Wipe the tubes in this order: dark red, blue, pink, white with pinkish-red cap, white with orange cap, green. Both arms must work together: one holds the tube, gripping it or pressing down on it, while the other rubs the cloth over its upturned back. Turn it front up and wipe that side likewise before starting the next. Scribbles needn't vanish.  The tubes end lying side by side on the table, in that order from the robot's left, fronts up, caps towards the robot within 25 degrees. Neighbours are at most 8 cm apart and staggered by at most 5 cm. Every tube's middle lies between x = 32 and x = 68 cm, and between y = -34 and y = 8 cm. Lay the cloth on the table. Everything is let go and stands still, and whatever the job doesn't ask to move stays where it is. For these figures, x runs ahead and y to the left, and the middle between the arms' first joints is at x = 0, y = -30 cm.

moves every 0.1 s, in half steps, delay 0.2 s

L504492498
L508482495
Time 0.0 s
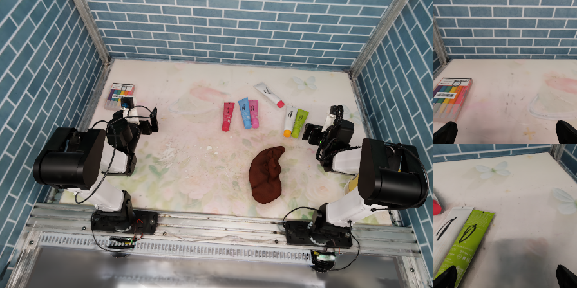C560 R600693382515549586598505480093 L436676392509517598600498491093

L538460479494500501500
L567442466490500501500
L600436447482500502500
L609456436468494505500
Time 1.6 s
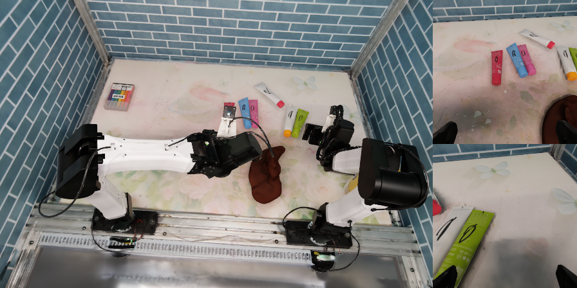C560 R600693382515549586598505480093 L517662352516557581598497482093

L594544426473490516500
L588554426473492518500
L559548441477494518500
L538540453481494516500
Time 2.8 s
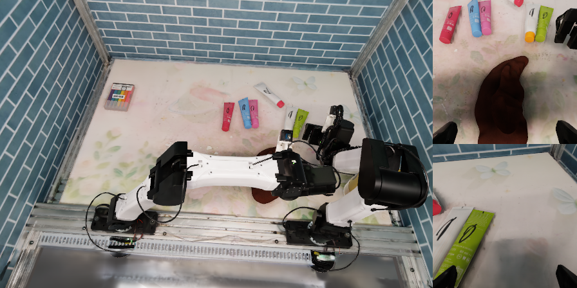C560 R600693382515549586598505480093 L546670334510573568599499487093

L498504500
hold
hold
hold
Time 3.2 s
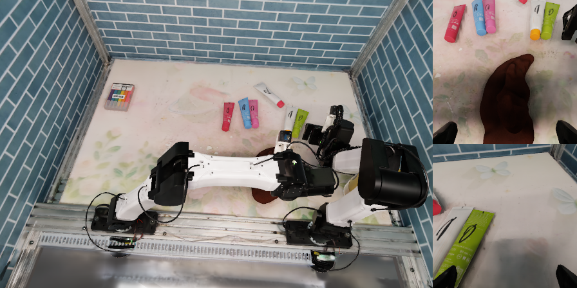C560 R600693382515549586598505480093 L544671334507573568599502487093

hold
L501500508508502497500
L503502514516502497500
L502518526530504495500
L507522536543506490500
L511532537549506488500
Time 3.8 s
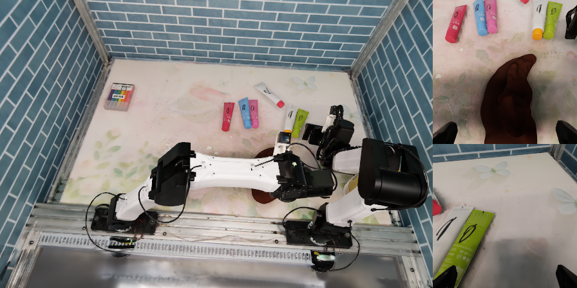C560 R600693382515549586598505480093 L544675335506570571599504488093

L521524536550508480500
L528518528540506475500
L528524520530506475500
L527522512520504480500
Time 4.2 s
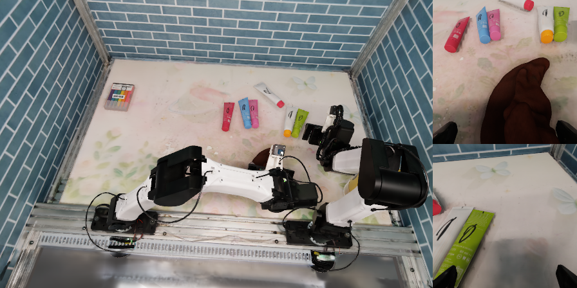C560 R600693382515549586598505480093 L542688340507555583599509486093

L521530506513502487500
L514524503509502491500
L506520501508502495500
L502508502506502497500
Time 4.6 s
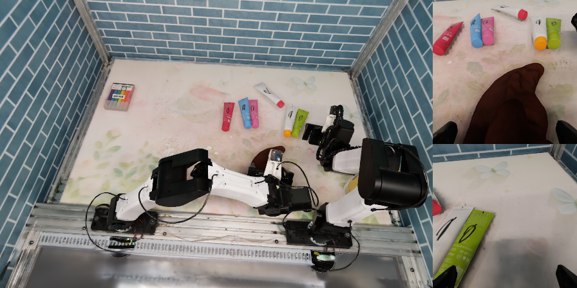C560 R600693382515549586598505480093 L545692341512549586599502485093

hold
L500502500504502500489
L498502500504502502490
L498502500504502504494
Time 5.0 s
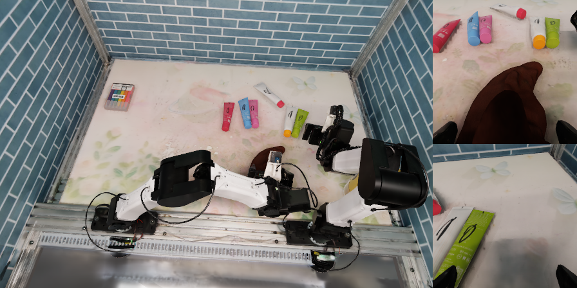C560 R600693382515549586598505480093 L545693341513548587599500485089

hold
hold
hold
L498502498500500500492
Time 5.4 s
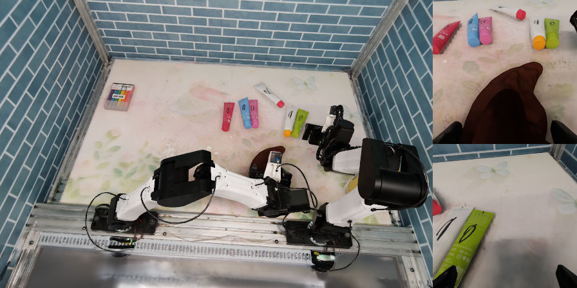C560 R600693382515549586598505480093 L545693341513547587599501484083

L498502500500500500492
L500500500500500500495
hold
hold
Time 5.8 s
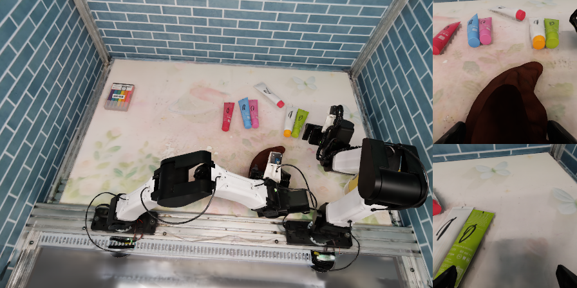C560 R600693382515549586598505480093 L545693341513546588599502484076

hold
L500500500500500500491
L500500500500500500491
L500500500500500500494
L500500500500500500495
L500500500500500500495
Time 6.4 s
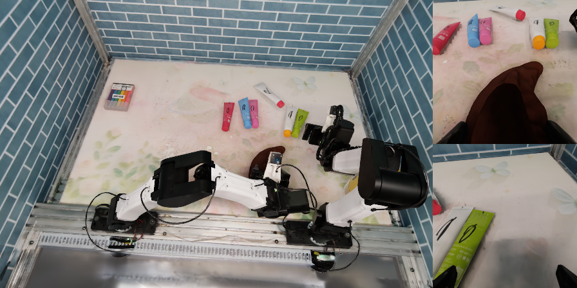C560 R600693382515549586598505480093 L545693341513546588599502484073

L500500500500500500460
hold
hold
hold
hold
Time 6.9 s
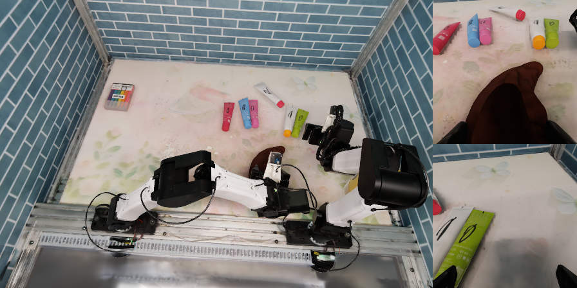C560 R600693382515549586598505480093 L545693341513546588599502484072

L500498500
L500496500
L500480500
L500464500
L500440500
L502418500
L504398500
L504380500499500492490
L495372506499502490490
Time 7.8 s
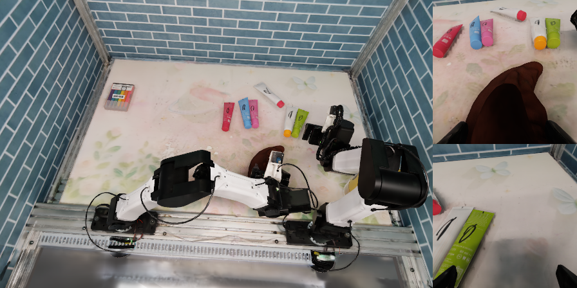C560 R600693382515549586598505480093 L545690341511547588599506484072

L485372513499504492490
L457382540499512494490
L437394562500520496490
L412416594500526496490
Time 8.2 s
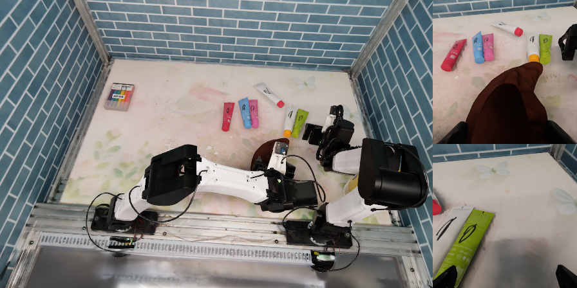C560 R600693382515549586598505480093 L544675342515546588598504481072

L415424610499534490490
R500496500 L423438611499542484490
R498490500 L435446606500548482490
R496472500 L444450601502554480490
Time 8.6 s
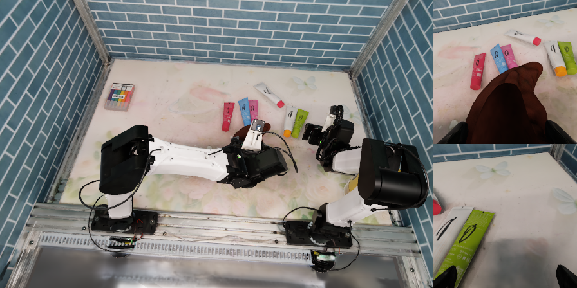C560 R600693381515550585598505480093 L520669361520550584596509472072

R492452503 L448448599506556479490
R486442505 L450446597508560479490
R477440510 L450442595510562477490
R445466509494500503500 L450440593512564477490
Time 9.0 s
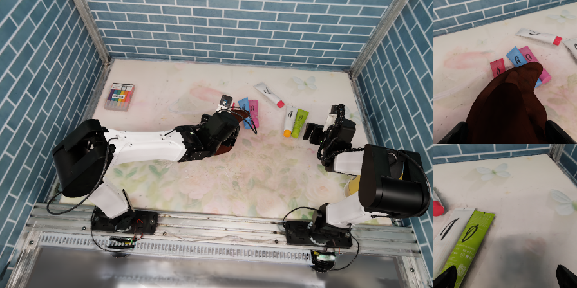C560 R599687381515548586598504480093 L504671377531554579591506460072

R418488505490502503500 L447440589512566479490
R386500504488504503500 L449438585514568481490
R376502505490508503500 L449438587516568481490
R372496507492512503500 L452440590517570483490
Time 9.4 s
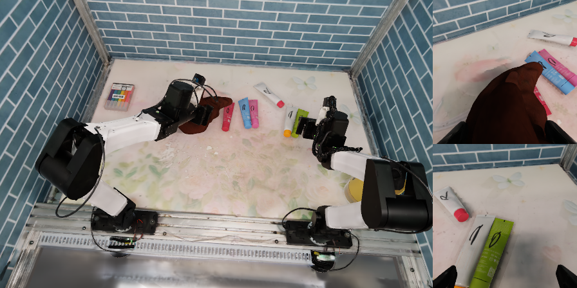C560 R585684382510551585599504486093 L485670395545555570584501446072

R378498510492516503500 L447446587517570485490
R378504508490518501500 L441450581515568485490
R380504506490518501500 L436454576513566485490
R378504506489518491460 L439456565511564485490
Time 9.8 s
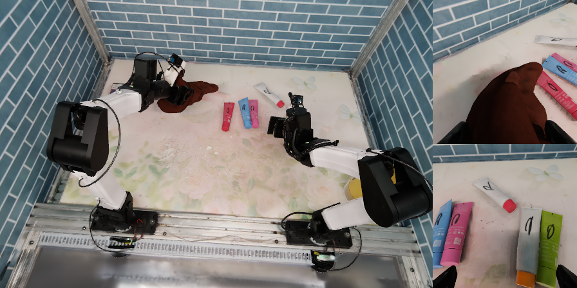C560 R559684384506555584599504490093 L470668415561552560571498430072

R378506504489518483460 L444460555511560487490
R378516504487518465468 L466466527509550487490
R382528500484518451488 L484470503505540486490
R399542495483516439494 L504472482503530486490
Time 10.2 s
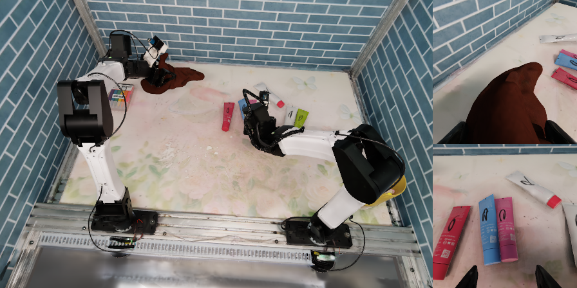C560 R533684386509558581599499490049 L456667431572550548555500417072

R417550491484516433500 L514466481505524486490
R459548485486516435500 L513464483505518486490
R489540485489514441500 L511462489507514485490
R521522484492512455500 L509462493509510485490
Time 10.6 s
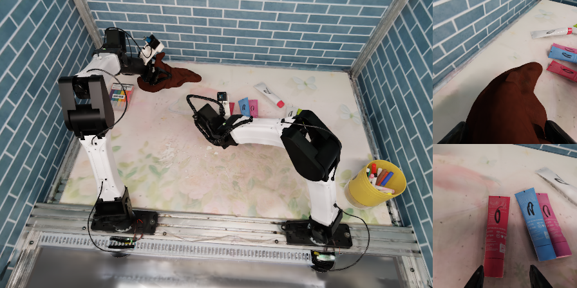C560 R510692388525560576596474489043 L456668430576551540548498412072

R529504487497510468500 L508464495509510485490
R527494492500506478500 L506466497507508487490
R518492496503504484500 L504470500507506489490
R512494499503504488500 L504476500505504494490
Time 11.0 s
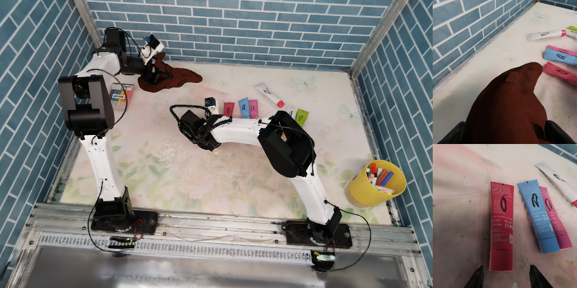C560 R511695386536559572591460488043 L457666429579548539545497411072

R510494499503504490500 L504486498504504496490
R508498499503504492500 L502490500
R506502497501502494500 L500494502
R502504496 L500496502
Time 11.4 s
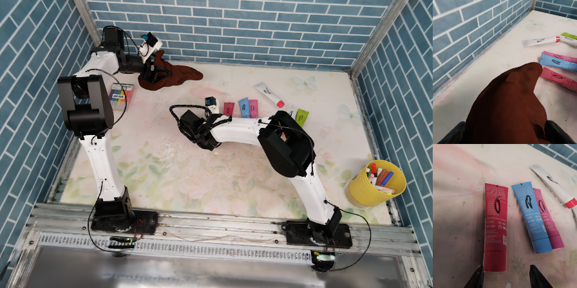C560 R512694386539557573589457486043 L457663429581544538543497410072

hold
hold
hold
hold
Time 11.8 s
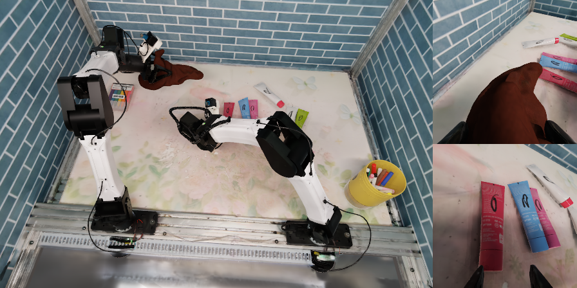C560 R512694386540556572588455485043 L457663429582544537543497410072

hold
R499506512
R498510522
R499524538500498500500
R500534552
R502544548
R503548540
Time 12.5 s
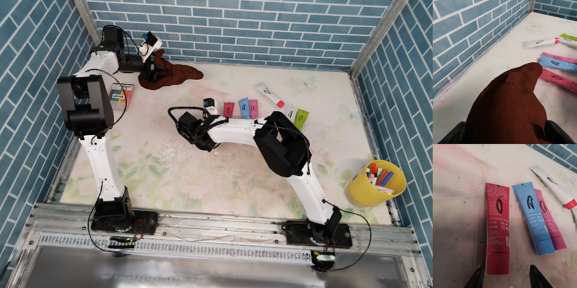C560 R511697389540555573588455486043 L457663429582544538543497410071

R500544524
R495538514
R497530508498494504500
R500532504496494500500
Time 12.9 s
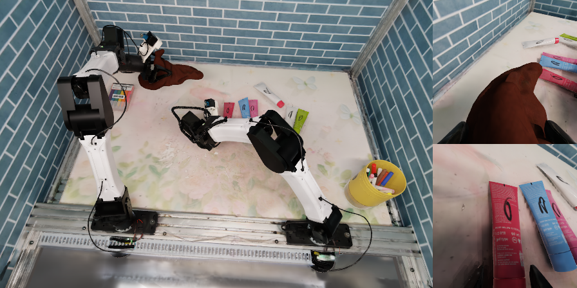C560 R512702393541554574588455484043 L457663429582544538543497410071

R504532500492496499467
R508532495490496499467
R510532495490496499482
R510532495490496499482
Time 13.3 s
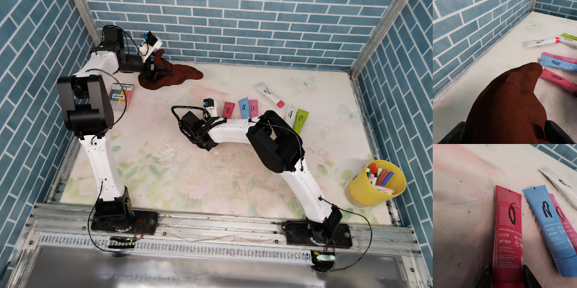C560 R511703394540553575588456484028 L457663429581544538543498410071

R507524493490496499482
R505516492490494499490
R480490478488484499490
R457464464488472499490
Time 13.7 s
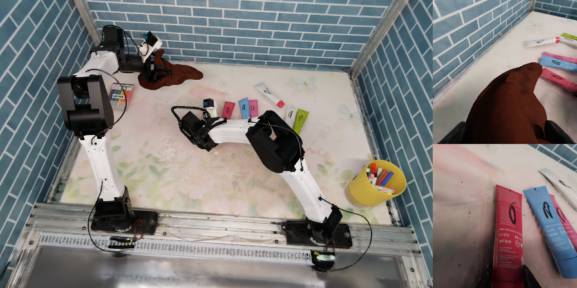C560 R511703395539552576588456484028 L457663429581544538543498410071

R423436446488456499490
R386408429490440503490
R363398429495434506490
R362394438499434510490
